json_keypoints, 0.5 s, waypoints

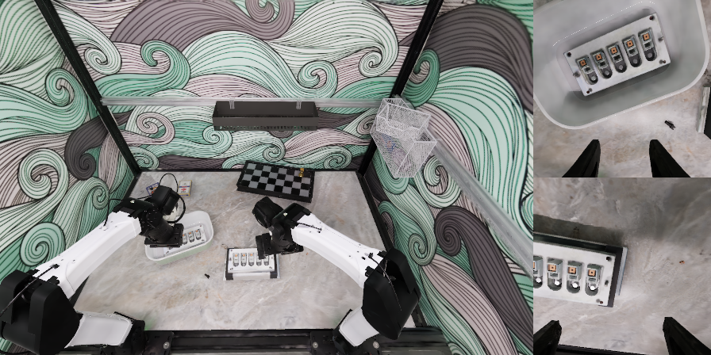R 238 -107 143, 21 5 -98, 20 -98 -1, 90. L 262 235 144, 20 0 -98, 1 -100 0, 43. Camera -123 -65 854, 69 -1 -72, 0 -100 1
{"right": {"points": [213.5, -113.3, 260.3, 227.5, -53.1, 143.7, 249.4, -160.6, 142.5]}, "left": {"points": [237.5, 234.8, 261.8, 262.1, 203.1, 144.3, 261.7, 266.5, 144.3]}}

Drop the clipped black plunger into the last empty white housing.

{"right": {"points": [200.2, -144.7, 268.7, 206.7, -83.3, 151.9, 241.1, -188.6, 150.9]}, "left": {"points": [238.7, 234.5, 260.1, 262.4, 202.8, 142.4, 262.0, 266.7, 142.4]}}
